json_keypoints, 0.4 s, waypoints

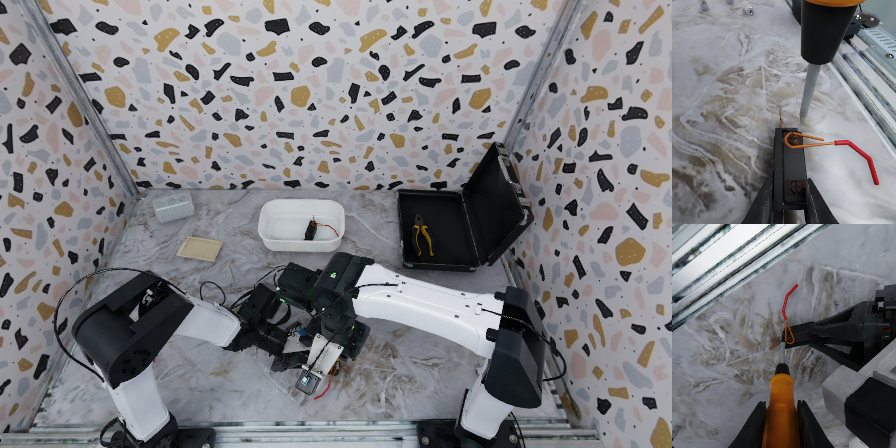R 136 -41 161, -1 -2 -100, 52 85 -2, 20. L 160 -1 35, -25 -83 -50, -96 28 1, 23. Camera -145 -12 855, 66 -4 -75, -3 -100 3
{"right": {"points": [136.9, -38.8, 280.5, 125.7, -58.5, 161.0, 146.7, -23.9, 160.1]}, "left": {"points": [189.8, 98.3, 94.6, 139.2, 4.9, 34.8, 180.7, -7.3, 34.3]}}

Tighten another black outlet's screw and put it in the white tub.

{"right": {"points": [135.0, -32.3, 273.7, 129.7, -41.7, 153.8, 140.1, -24.6, 153.7]}, "left": {"points": [188.5, 99.7, 84.9, 140.4, 4.1, 29.7, 159.1, -2.9, 29.1]}}
